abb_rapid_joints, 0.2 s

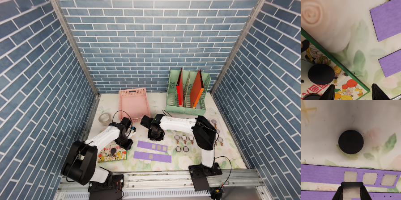R joints 54 110 81 -58 1 66, 216 -13 65, 2 2 -100, -21 -98 -2, 23. L joints -27 83 47 -53 6 12, 194 186 54, -4 -10 -99, -63 -77 10, 49. Camera -139 68 891, 66 -8 -75, -11 -99 1
T_ROB_R: MoveAbsJ [53.8,110.1,81.3,-58.4,0.5,65.7], vmax, fine, tool0;
T_ROB_R: g_MoveTo 23.5;
T_ROB_L: MoveAbsJ [-27.0,83.4,47.4,-53.1,6.3,11.9], vmax, fine, tool0;
T_ROB_L: g_MoveTo 48.9;

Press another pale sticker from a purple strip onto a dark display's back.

T_ROB_R: MoveAbsJ [50.6,114.6,85.9,-60.9,0.3,60.5], vmax, fine, tool0;
T_ROB_R: g_MoveTo 18.5;
T_ROB_L: MoveAbsJ [-23.6,84.5,49.3,-54.7,2.6,19.6], vmax, fine, tool0;
T_ROB_L: g_MoveTo 49.6;
